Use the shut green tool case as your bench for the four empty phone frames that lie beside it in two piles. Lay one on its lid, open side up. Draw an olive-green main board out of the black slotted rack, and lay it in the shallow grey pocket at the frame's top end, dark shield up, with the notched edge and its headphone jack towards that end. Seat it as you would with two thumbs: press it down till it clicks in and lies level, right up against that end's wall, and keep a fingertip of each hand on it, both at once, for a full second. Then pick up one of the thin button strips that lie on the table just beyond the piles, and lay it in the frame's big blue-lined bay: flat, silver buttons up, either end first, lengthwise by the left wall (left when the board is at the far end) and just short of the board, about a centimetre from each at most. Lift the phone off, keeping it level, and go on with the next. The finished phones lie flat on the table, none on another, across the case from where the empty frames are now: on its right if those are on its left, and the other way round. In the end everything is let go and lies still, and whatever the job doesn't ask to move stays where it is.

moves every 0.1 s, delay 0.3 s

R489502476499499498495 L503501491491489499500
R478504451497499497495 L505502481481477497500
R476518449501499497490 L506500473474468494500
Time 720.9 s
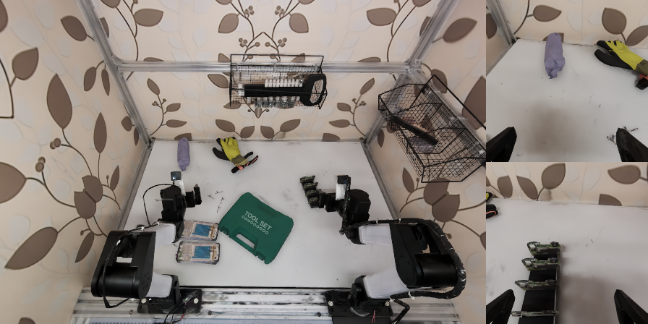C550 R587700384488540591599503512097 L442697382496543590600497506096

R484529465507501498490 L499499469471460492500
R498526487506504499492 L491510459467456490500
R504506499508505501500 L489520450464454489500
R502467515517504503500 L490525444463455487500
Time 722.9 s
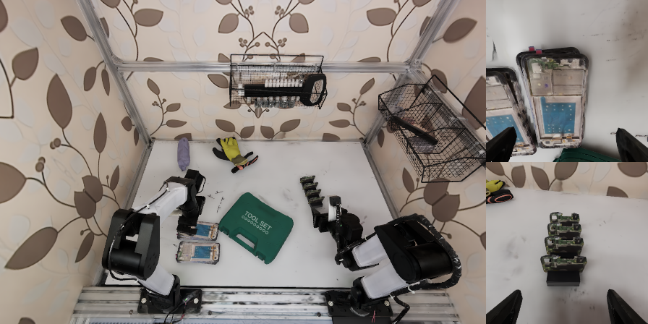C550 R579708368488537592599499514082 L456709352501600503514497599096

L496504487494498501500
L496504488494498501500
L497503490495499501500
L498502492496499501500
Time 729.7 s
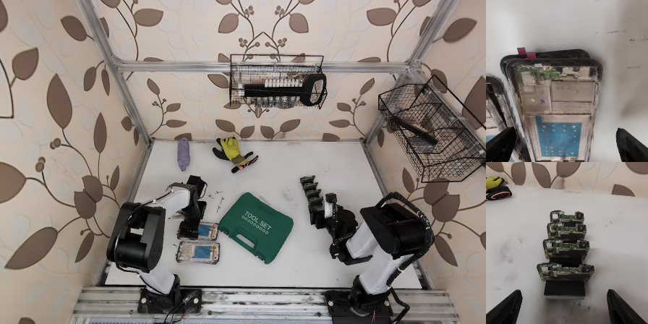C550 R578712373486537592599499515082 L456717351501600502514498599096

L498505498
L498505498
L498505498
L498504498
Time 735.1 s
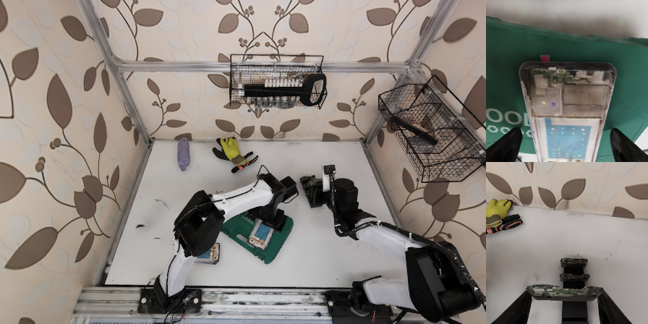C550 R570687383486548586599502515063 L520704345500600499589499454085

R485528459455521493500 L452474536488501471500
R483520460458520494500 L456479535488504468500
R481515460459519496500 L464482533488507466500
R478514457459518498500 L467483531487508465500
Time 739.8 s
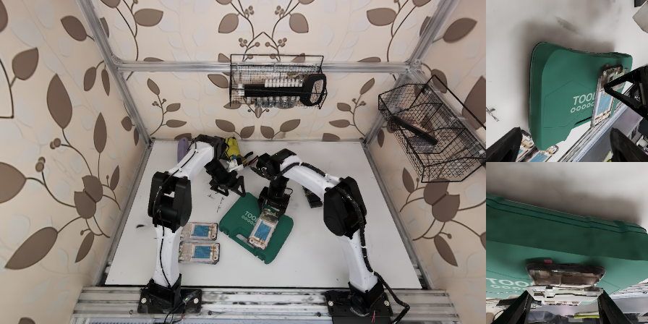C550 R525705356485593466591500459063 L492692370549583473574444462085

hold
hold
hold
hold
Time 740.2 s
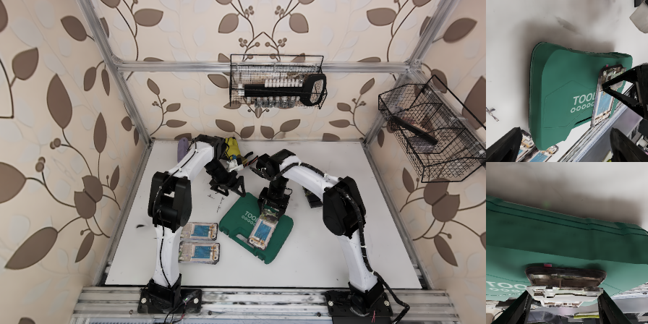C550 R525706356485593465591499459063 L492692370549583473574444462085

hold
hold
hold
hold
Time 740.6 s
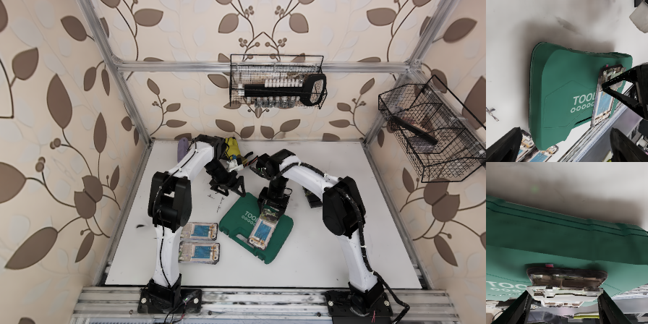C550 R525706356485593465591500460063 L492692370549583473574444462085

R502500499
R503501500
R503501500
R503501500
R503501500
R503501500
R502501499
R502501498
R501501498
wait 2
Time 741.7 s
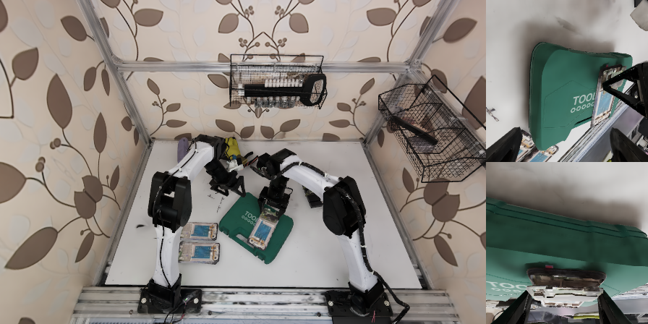C550 R526706356485593465591500460063 L492692370549583473574444462085

hold
R500499500500500500514 L500500500500500500460
R500499500500500500510 L500500500500500500460
R500499500500500500506 L500500500500500500460
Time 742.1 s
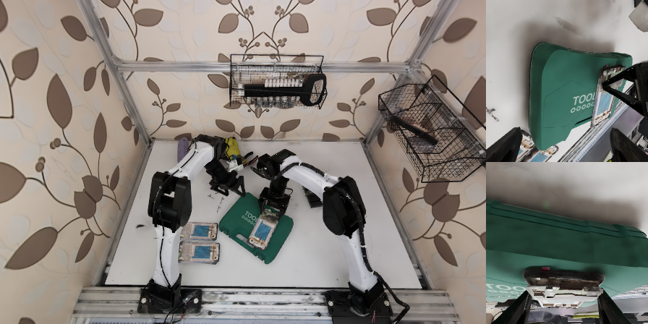C550 R526706356485592465591499460063 L492692370549583473574444462085

L500500500500500500460
L500501500500500500463
L500500500500500500485
hold
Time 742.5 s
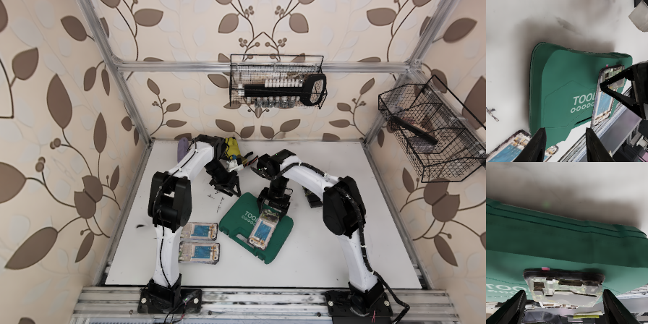C550 R526706356485592465591499460074 L492692370549583473574444462026

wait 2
R500486500
R500473500
R502475499509502505481
R504484496517503511481
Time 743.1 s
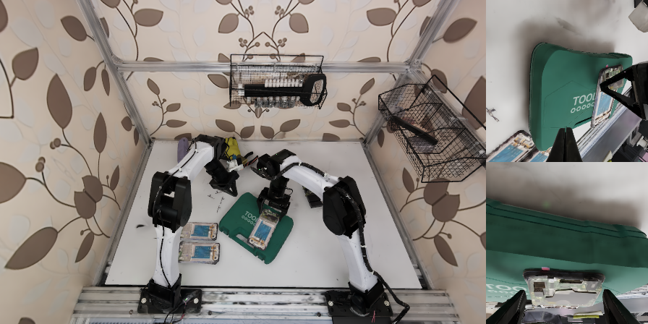C550 R526706356485592465591499460074 L492692370549583473574444462000

R507493493523506514471 L514504493
R500493504531508519481 L529507486
R494494516535510521472 L540510479500501500500
R491496520536512522481 L544511476499501500500
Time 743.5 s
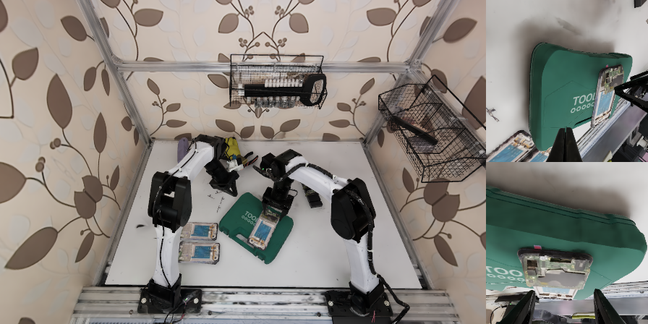C550 R529702352482593469591504459051 L492692370549583473574444462000

R490495522536513522472 L543510480
R489493522537515523481 L542510483501498499500
R487490524529512518494 L542511483
R483488526521508513500 L543510483501498499500
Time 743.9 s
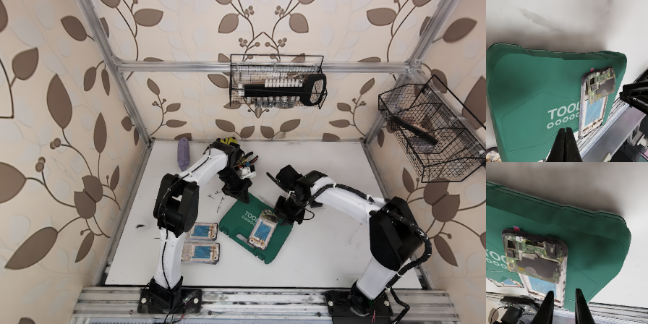C550 R533703347466594496585529457013 L505696362547583471573445459000

R480487527514504510500 L528506491
R485493519510503507500 L513504498500497499500
R489499513506502504500 L502509503500497500500
R492503509504502503500 L498514504499497500500
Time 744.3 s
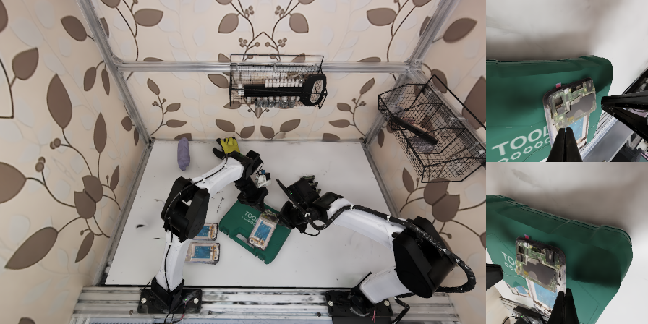C550 R533704350456587519576548457000 L519698355547583470572445458000

R492504507503501502500 L497519502
R493506506503501502500 L497522501
R493506506503501502500 L496522500
R493507506503501502500 L496521501
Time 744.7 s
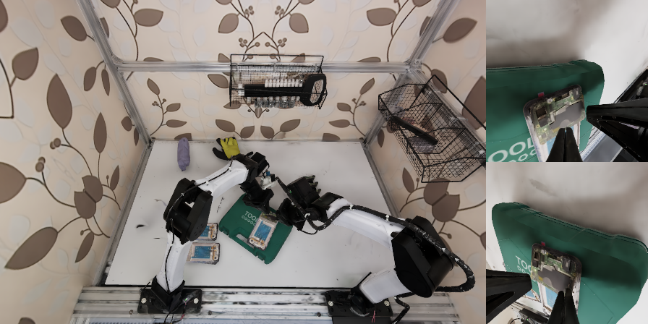C550 R532703352453585523574552458000 L523699354548583471572444458000

R493507505503501502500 L495520500
R494508505503501502500 L494520500
R495509504503501502500 L494518501
R496509503503501502500 L494515501
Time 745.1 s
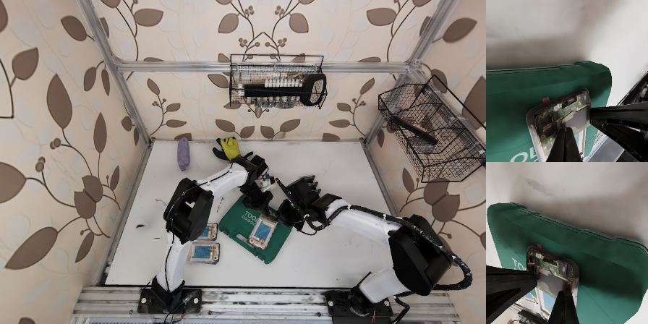C550 R532705352453585523574552458000 L522702354548583471572444458000

R496507503503501502500 L494513500
R496506503 L494513500
R497506501 L494513500498499502500
R498506500 L494513500
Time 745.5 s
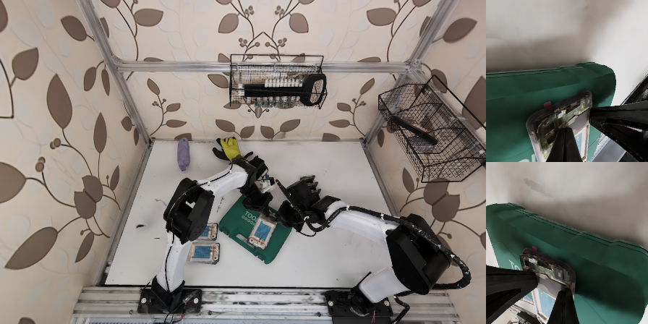C550 R531707353452584525574554459000 L522704354548583472571444458000

R498506500 L495511500
R498506500 L496509500
R499506499 L497509500
R500506499 L497508500
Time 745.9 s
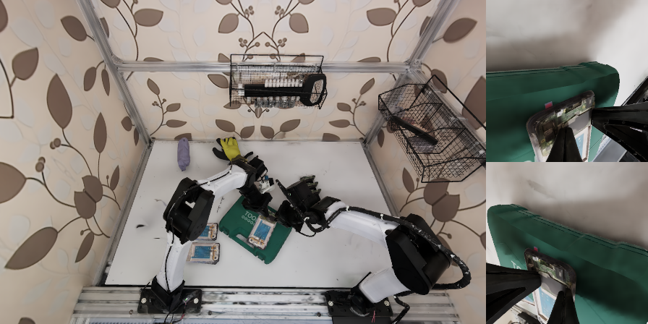C550 R531707353451583526573555460000 L522705354548583472572444459000

R501506499 L497508500
R501506498 L497508500
R502505498 L497507500
R503506497498500498500 L498507499
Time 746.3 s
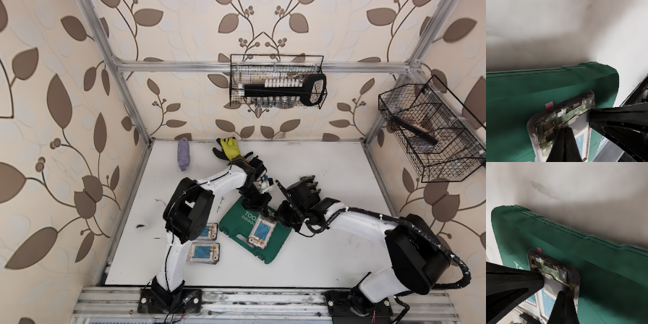C550 R530707354450582527572557460000 L522705354549582471571443459000

R503505497498500498500 L498507500
R503505497 L498506500
R503505497498500498500 L498506500
R503505497498500498500 L498506500
R503505497498500498500 L498506500
R503505497498500498500 L497506500
R503505497 L498506500
R503505497498500498500 L498506500
R503505497498500498500 L498506500
R503505497 L498506499
R503505497498500498500 L498506500
R503505497498500498500 L498506500
R503505497498500498500 L498506499
R503505497498500498500 L498506500
R503505497498500498500 L497506500
R503505497498500498500 L497507500
R503505497498500498500 L498507500
R503505497498500498500 L498506500
R503505497498500498500 L498506500
R504493497498500498500 L497494501
R504480497498500498500 L497482502
R511470494 L489473506502498504514
R517461491 L481464509504497506506
R534460483 L460468513507492512507
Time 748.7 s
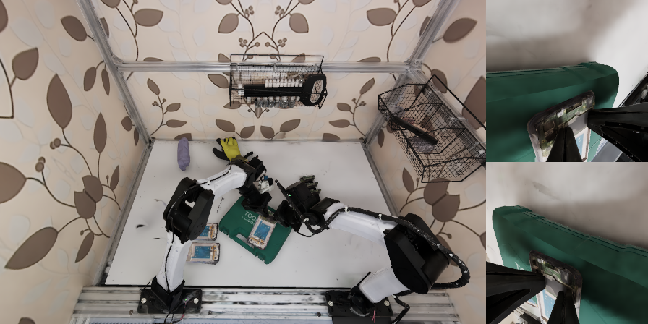C550 R530707354451582527572557460000 L522705354549582471571443460000

R548461478505499504500 L441471517511489517500
R559468472505499504500 L430472520513487520509
R562478464503496503500 L425472520514486522506
R537482473503494503500 L425475520514486523509
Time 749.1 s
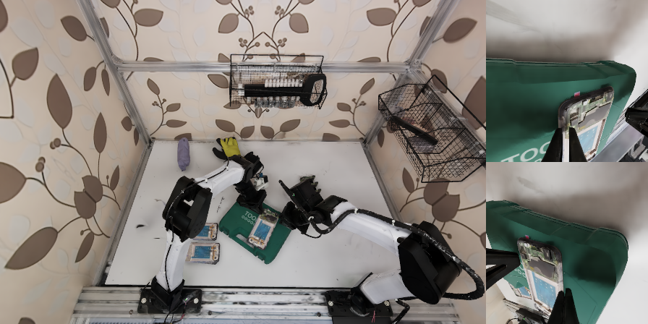C550 R537702349455586524574551456000 L514704358540588474580453463007

R514485484503492504500 L425479519512486525506
R497487493503492504500 L434491515510488522507
R493487498504493505500 L444501514509489519500
R494486501504495505500 L467515507508494511500
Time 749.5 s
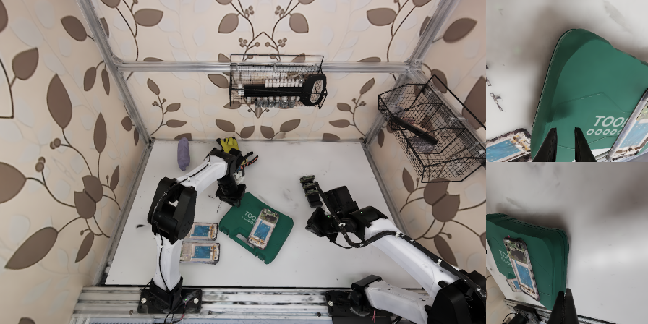C550 R557698341457586527572551453000 L490703365519598489593478471018

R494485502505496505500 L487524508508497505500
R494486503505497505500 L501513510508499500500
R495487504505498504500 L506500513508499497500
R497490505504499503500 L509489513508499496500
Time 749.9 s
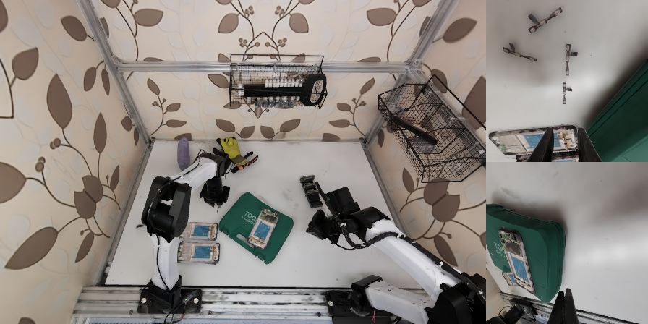C550 R557698338455586524574550456000 L473711367499600491598500480022

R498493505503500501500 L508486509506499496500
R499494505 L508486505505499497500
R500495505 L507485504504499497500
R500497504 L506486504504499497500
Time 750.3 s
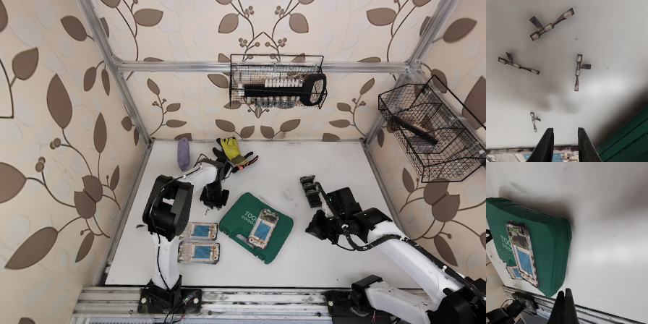C550 R555696338452584524574554459000 L472716368497600495598502481022

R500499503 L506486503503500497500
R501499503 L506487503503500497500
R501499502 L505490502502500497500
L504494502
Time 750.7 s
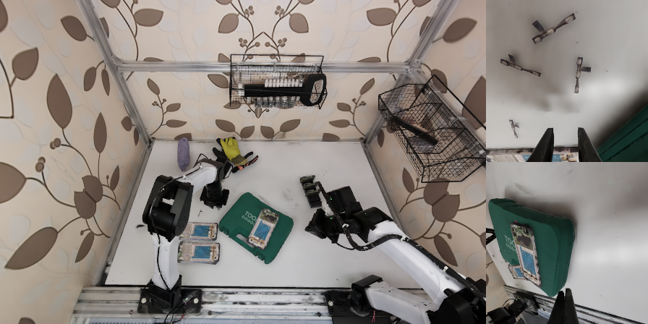C550 R555695339452584525573555460000 L472716369498600496598502482022

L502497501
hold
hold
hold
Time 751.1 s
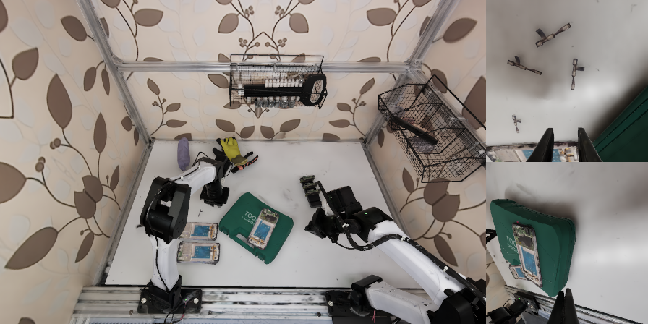C550 R555695339451583526573555460000 L473713369500600499598500482022

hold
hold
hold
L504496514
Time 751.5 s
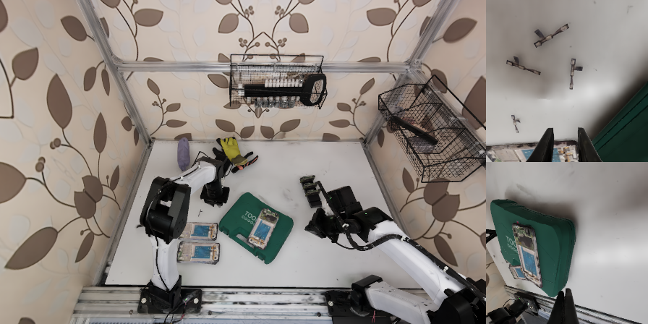C550 R555695339452584526573555460000 L473713369500600499598500482022

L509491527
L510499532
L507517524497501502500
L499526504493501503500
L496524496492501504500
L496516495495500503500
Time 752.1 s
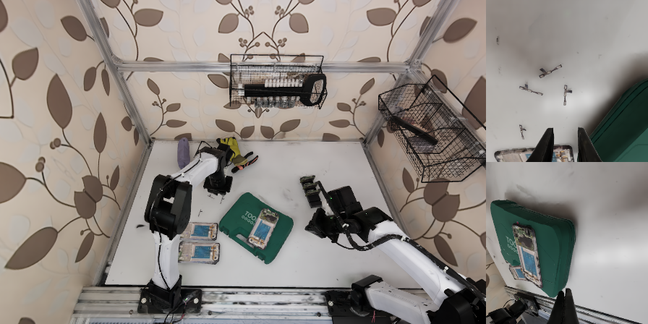C550 R555695339452584526573555460000 L477706380503600505598498482022

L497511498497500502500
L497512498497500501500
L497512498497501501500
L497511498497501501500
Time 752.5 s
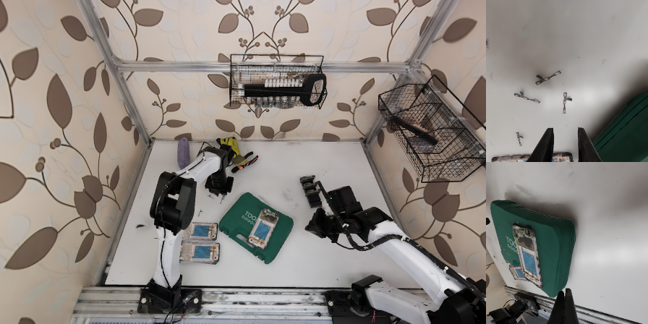C550 R555695339452584526573555460000 L477710380501600501598499482022

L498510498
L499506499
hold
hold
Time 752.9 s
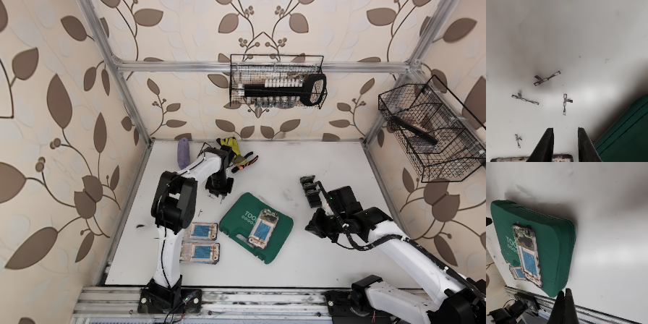C550 R555695339452584526573555460000 L477712380500600499598500482022

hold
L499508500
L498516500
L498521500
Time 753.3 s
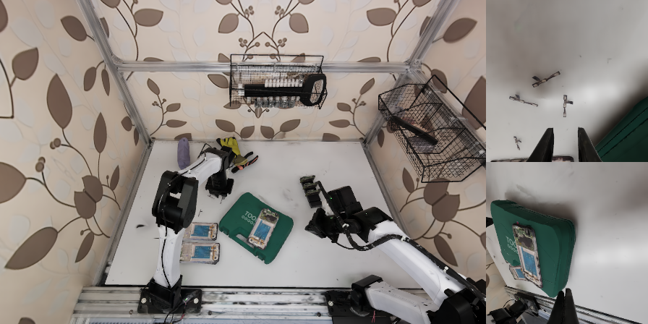C550 R555695339452584526573555460000 L477713379500600498598500481022

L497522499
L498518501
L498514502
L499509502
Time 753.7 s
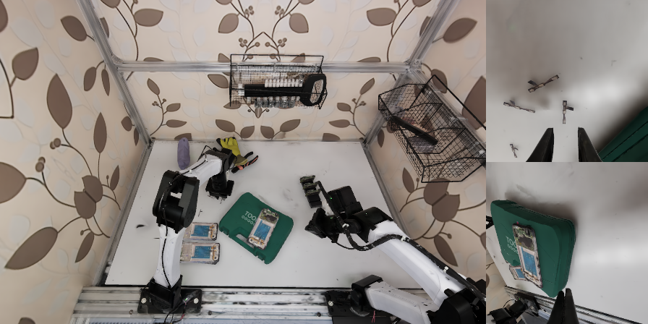C550 R555695339452584526573555460000 L477716379500600498598500480022

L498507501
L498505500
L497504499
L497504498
